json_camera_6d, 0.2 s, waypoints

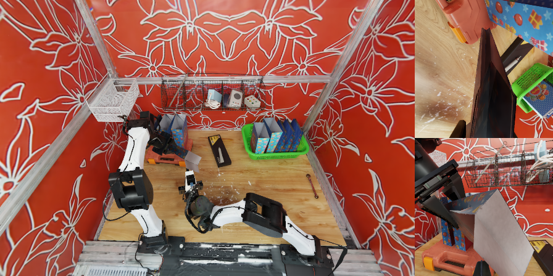R -88 147 774, -23 -84 50, 97 -15 19, 0. L -164 52 846, 50 36 79, 43 -89 14, 30. Camera 881, -2 -67 -74
{"right": {"position": [-0.088, 0.147, 0.774], "rotation": [0.091, -0.525, -0.846, 0.970, -0.146, 0.194], "gripper": 0.000}, "left": {"position": [-0.164, 0.052, 0.846], "rotation": [-0.753, -0.269, 0.600, 0.430, -0.892, 0.140], "gripper": 0.030}}

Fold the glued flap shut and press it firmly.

{"right": {"position": [-0.069, 0.104, 0.762], "rotation": [0.122, -0.533, -0.837, 0.955, -0.166, 0.245], "gripper": 0.000}, "left": {"position": [-0.164, 0.052, 0.846], "rotation": [-0.754, -0.280, 0.595, 0.434, -0.891, 0.131], "gripper": 0.027}}
